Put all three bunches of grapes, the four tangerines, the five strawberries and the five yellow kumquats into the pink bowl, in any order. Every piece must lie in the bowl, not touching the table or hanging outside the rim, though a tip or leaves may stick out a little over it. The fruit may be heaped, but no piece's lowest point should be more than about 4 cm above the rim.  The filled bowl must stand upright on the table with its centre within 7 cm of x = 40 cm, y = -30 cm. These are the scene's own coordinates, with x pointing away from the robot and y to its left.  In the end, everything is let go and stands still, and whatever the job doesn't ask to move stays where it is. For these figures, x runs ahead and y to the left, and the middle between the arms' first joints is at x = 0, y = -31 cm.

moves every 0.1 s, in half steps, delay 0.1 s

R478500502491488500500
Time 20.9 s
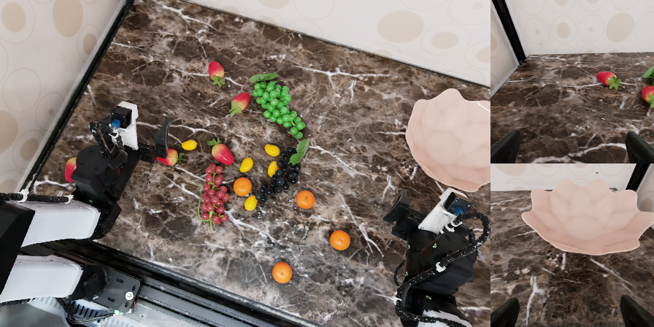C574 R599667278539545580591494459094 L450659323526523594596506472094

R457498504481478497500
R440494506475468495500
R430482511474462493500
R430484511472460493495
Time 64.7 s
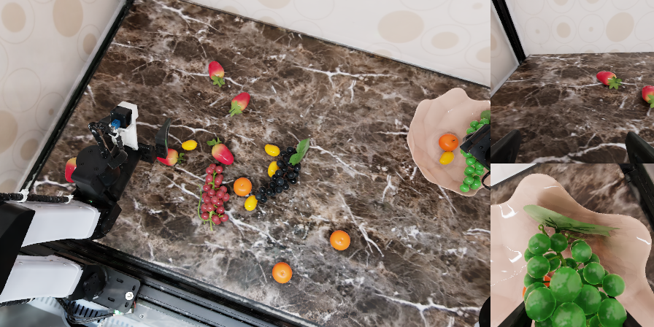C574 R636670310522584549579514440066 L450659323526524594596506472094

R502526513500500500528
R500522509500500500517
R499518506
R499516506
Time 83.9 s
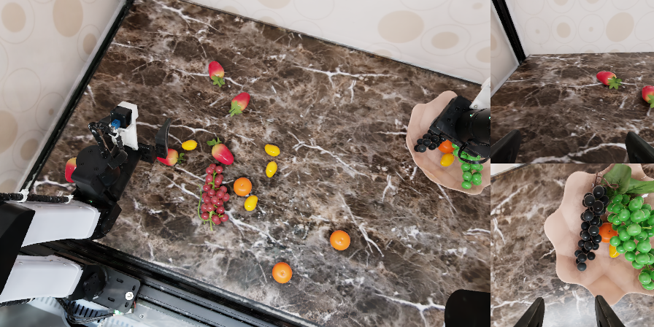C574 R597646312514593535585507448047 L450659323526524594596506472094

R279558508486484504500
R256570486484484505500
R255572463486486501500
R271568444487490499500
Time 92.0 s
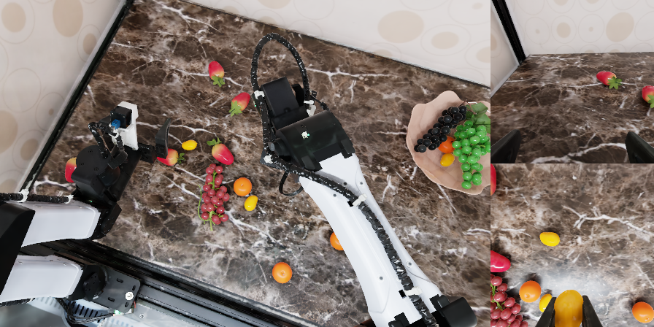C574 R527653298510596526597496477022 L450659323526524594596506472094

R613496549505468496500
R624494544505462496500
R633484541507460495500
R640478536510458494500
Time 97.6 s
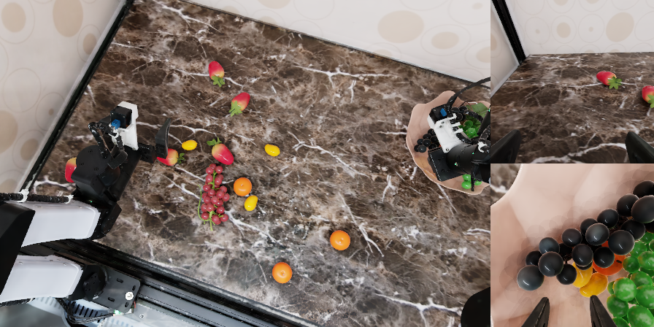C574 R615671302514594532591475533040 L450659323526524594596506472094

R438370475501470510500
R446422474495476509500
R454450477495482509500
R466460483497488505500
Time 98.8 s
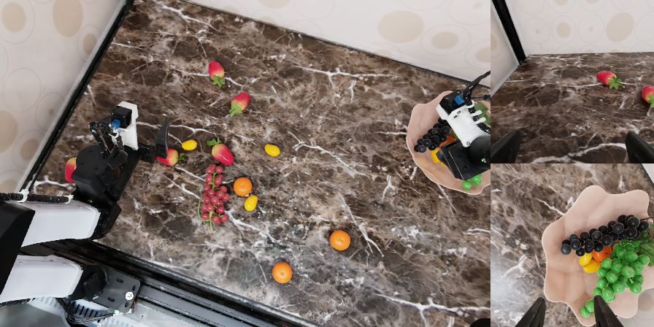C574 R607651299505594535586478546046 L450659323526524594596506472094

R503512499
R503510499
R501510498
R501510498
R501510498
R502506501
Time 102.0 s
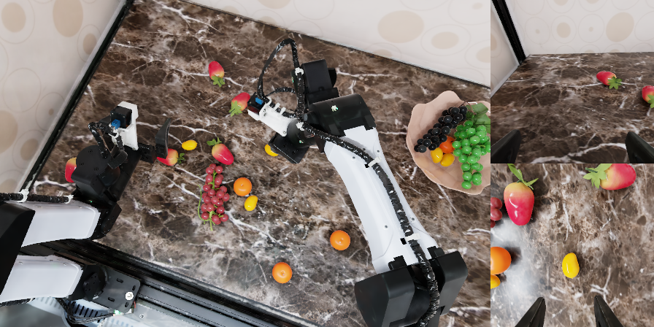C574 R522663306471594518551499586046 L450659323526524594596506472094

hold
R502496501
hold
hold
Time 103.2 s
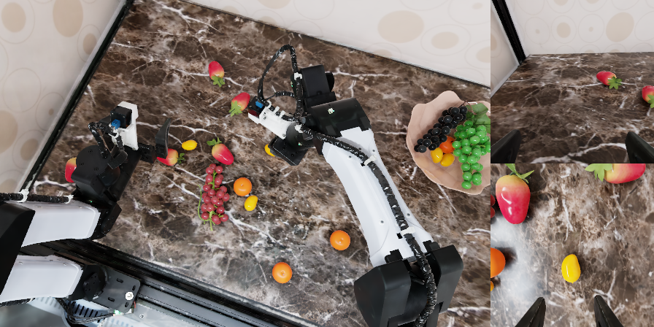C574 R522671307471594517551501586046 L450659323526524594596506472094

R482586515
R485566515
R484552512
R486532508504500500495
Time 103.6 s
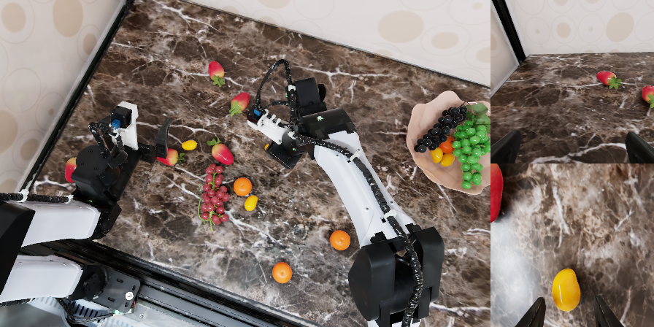C574 R521681308471594516552501586046 L450659323526524594596506472094

R486522504503500499495
R489516499500500500494
R489518496500500500494
R490518494498498499494
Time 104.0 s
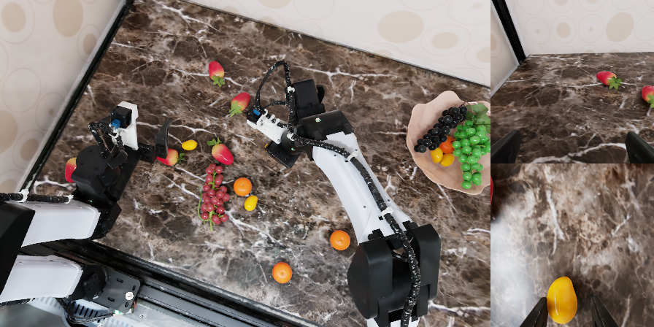C574 R521682310471594519552500585039 L450659323526524594596506472094

R490518492498498499494
R491512495498498499494
R496510495498500499494
R499506497500500500494
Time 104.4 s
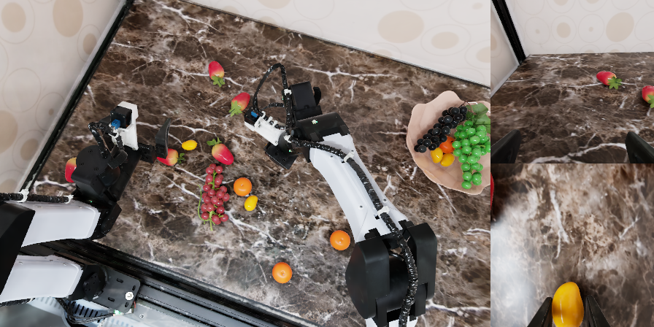C574 R520684309470594518552500586030 L450659323526524594596506472094

R503504499500500500494
R502500501501500498494
R502496501501500498494
R502496501501500498494
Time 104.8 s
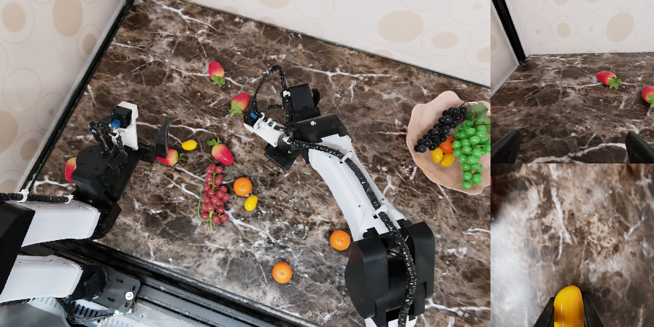C574 R520685309471594518552500586024 L450659323526524594596506472094

R502496501501500498495
R502496501501500498507
R505470498
R511444497
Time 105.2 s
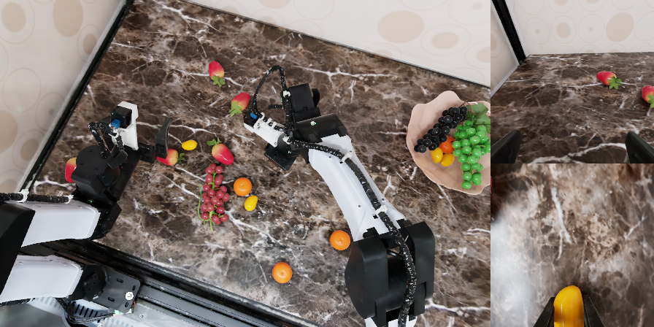C574 R520685309471594518552500586024 L450659323526524594596506472094

R516402491
R521362491
R525334489
R521358491508500502500
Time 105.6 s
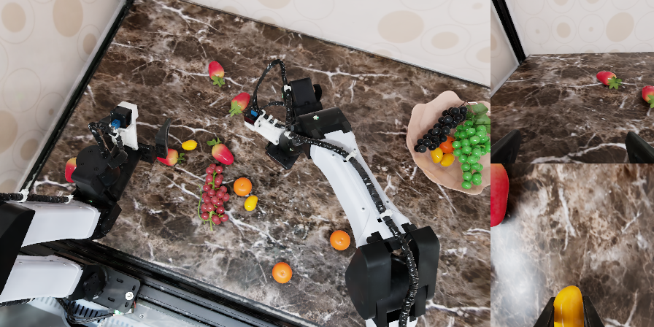C574 R520678307472595515552502586024 L450659323526524594596506472094

R524362486
R523410483
R519436486
R517460486
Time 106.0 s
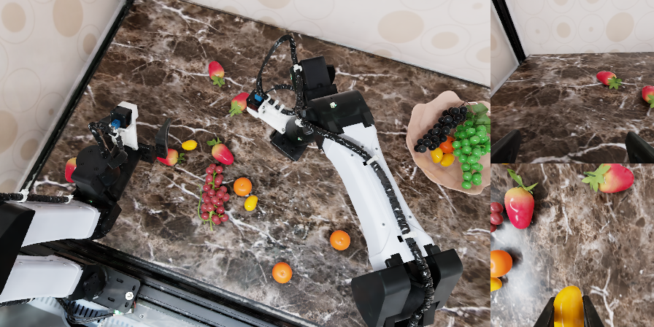C574 R521662307471594517552500585024 L450659323526524594596506472094

R512462491
R511460497
R510460499506498501500
R508460502506498501500
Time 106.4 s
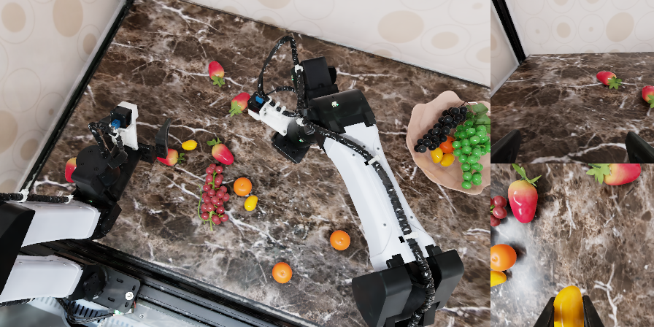C574 R522662305472595515552502586024 L450659323526524594596506472094

R504464505508500502500
R500478504
R498494499
R498508499
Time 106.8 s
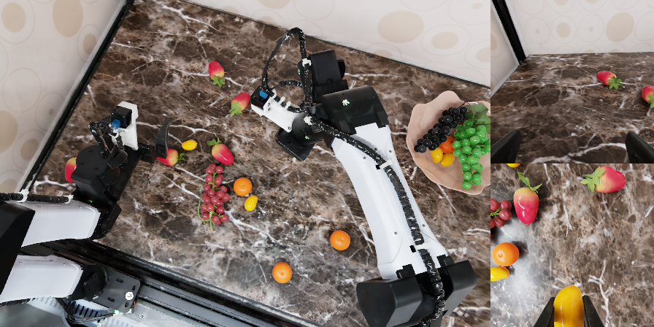C574 R523655306471594519552499586024 L450659323526524594596506472094

R498516499
R498516499
R497514501
R499510502
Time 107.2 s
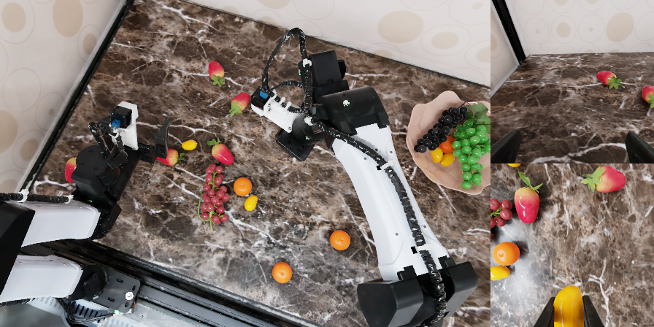C574 R523656306471594518552499586024 L450659323526524594596506472094

R498508503
R499508502
R498508499
R498508499
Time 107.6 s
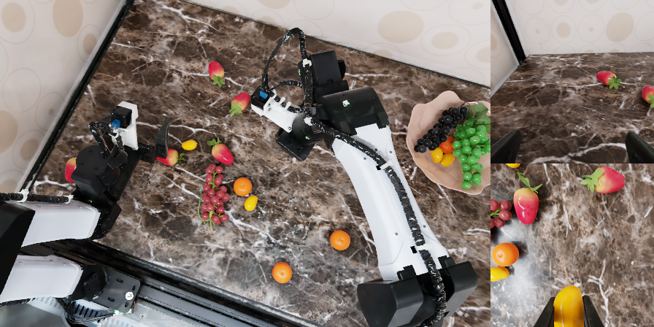C574 R523656306471594519552499586024 L450659323526524594596506472094

R519508506498504499500
R573504520503516495500
R654502535506534490500
R743496541512554482500
R808476531519568474500
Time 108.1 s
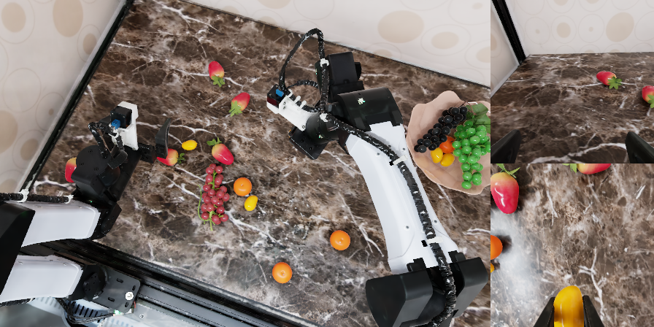C574 R536661308475595519560500580024 L450659323526524594596506472094

R724456521522548478500
R723446502524548472500
R723454477521550470500
R745466446516556468500
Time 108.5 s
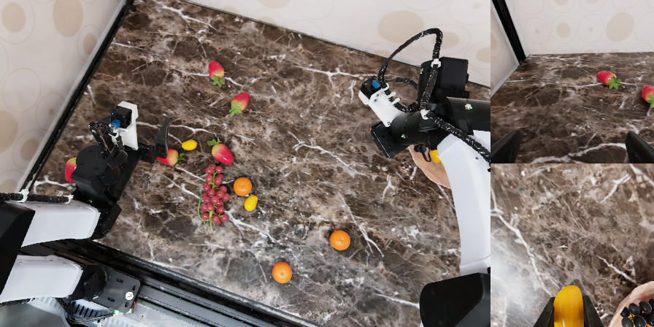C574 R577660310492595530581489557024 L450659323526524594596506472094

R743464438513558468500
R677462452513542473500
R588462482512520479500
R520468504510504487500
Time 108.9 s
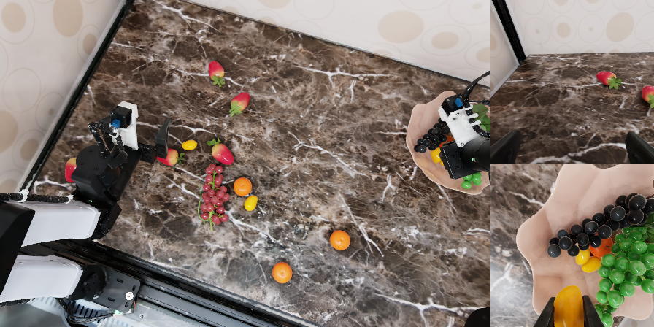C574 R612659299512594531592478531024 L450659323526524594596506472094

R500470512508500490500
R501472507507500492500
R502474505505500491500
R503474504505500491500
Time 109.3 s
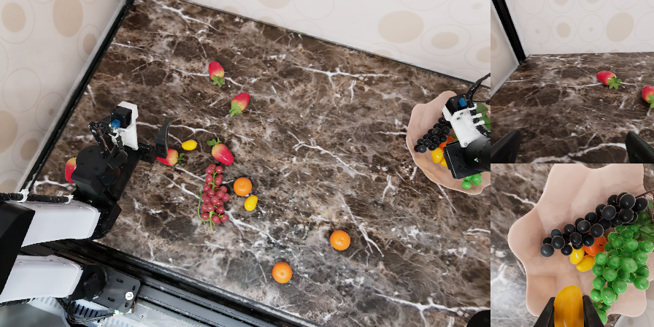C574 R613658300514594533592476531024 L450659323526524594596506472094

R503476504504500493500
R503480504505500496500
R503488502
R502496501
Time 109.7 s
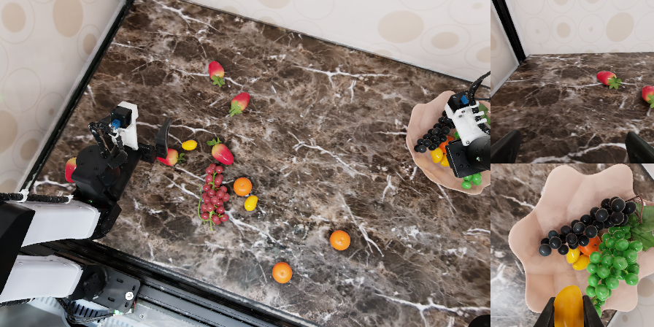C574 R613656300516593534591473530024 L450659323526524594596506472094

hold
hold
R505524507
R510548515
R513572518500502500500
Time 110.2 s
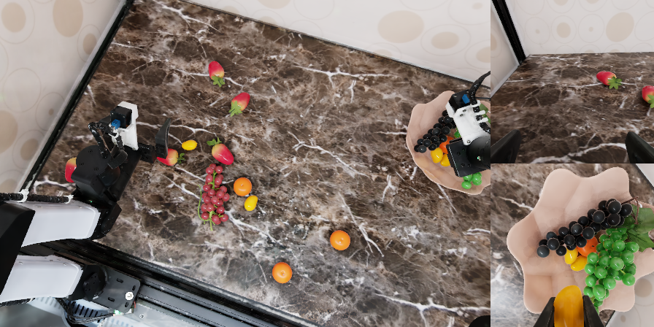C574 R613655301517592536591471530024 L450659323526524594596506472094

R515586518
R515590515
R512590511494502503500
R508584507494502503500
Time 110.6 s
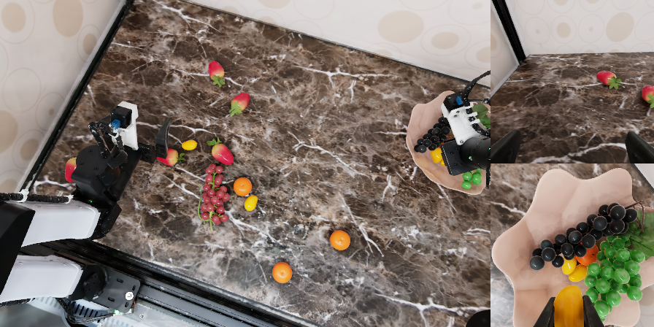C574 R614661304518591538591470529024 L450659323526524594596506472094

R507576504495502502500
R506572501494502503500
R506568501494502503500
R504568500494502503500
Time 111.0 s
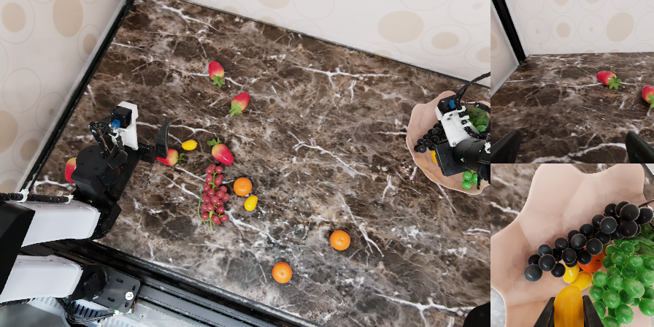C574 R615666305518590539591469529024 L450659323526524594596506472094

R502568497491500504500
R503568495491502504500
R503566495491502504500
R502562492491502504517
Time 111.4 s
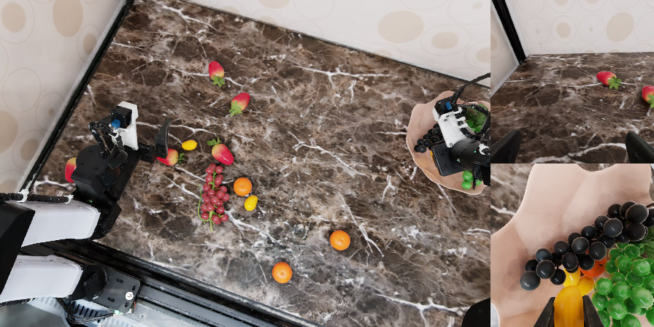C574 R615669305519590539590469529024 L450659323526524594596506472094

R502556492491502504517
R502552492491502504511
R500552491491502504500
R500552491490502506500
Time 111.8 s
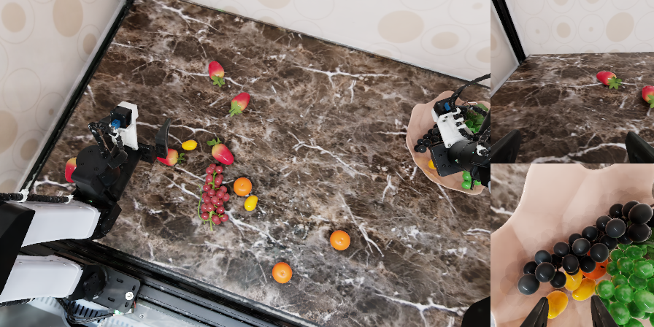C574 R615670306519590540590468529040 L450659323526524594596506472094

R501552489490502506500
R499546490491500504500
R498528492494500503500
R501508498
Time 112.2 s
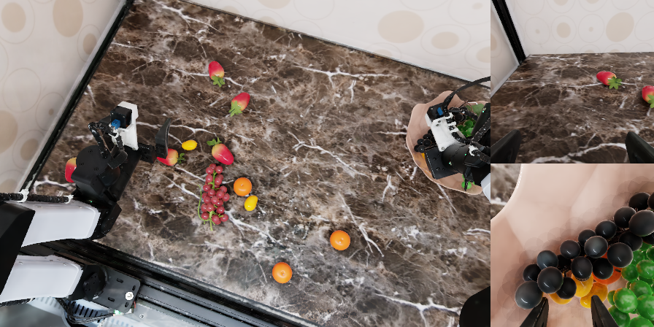C574 R615676304517592536591471530040 L450659323526524594596506472094

R502496501
R501496503
R501496503
R502496501
R502496501
R502496501
R503496502
R502496501
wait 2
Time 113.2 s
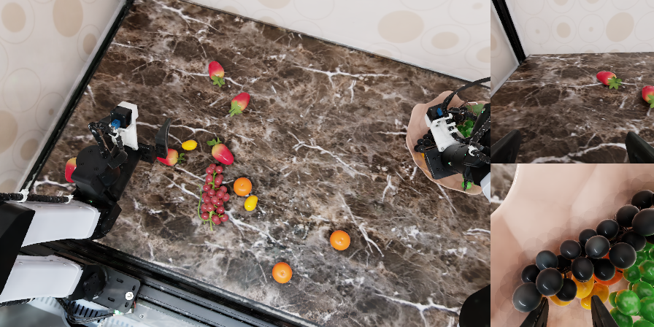C574 R615676305518592536591471530040 L450659323526524594596506472094

hold
R492476498
R486450497
R464432494499494502500
R446422491501492503500
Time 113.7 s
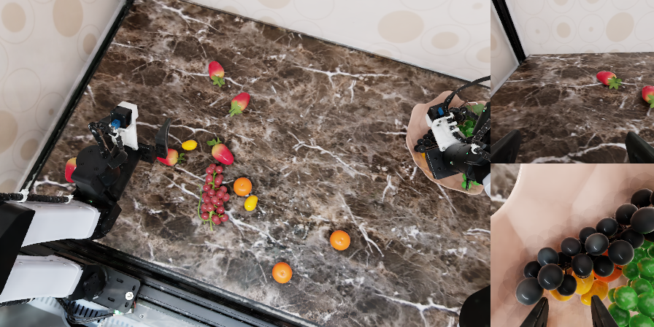C574 R615675304517593534591472530040 L450659323526524594596506472094

R425424483502488505500
R409422486504486505500
R401436484503486506500
R399456476501486507500
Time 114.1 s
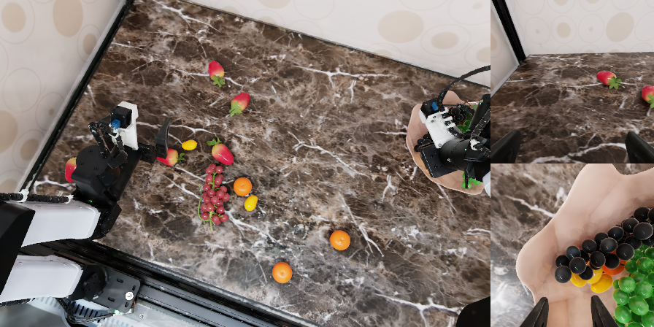C574 R604665303513593534589473536040 L450659323526524594596506472094

R399476472497486510500
R401482473497488510500
R402482475500488509505
R401480477501488510505
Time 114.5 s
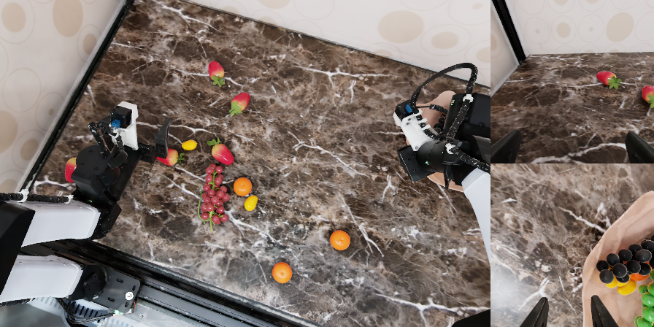C574 R592665300508594532587478543041 L450659323526524594596506472094

R400482474501486510506
R402482478503486511500
R403484476503488511505
R402486478504488509500
